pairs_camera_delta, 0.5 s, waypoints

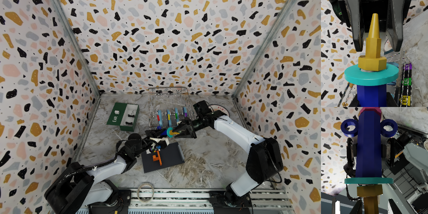R 76 132 700, -93 37 -7, 35 91 22, 30. L 21 136 743, 81 -39 43, 34 92 21, 28. Camera 870, 2 -64 -77

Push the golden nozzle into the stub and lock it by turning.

R: position x=+43 y=-7 z=-15 rotation rx=+3.7 ry=+0.4 rz=-0.5 grip=-1 | L: position x=-5 y=-1 z=+4 rotation rx=-2.2 ry=-1.0 rz=-0.5 grip=-12
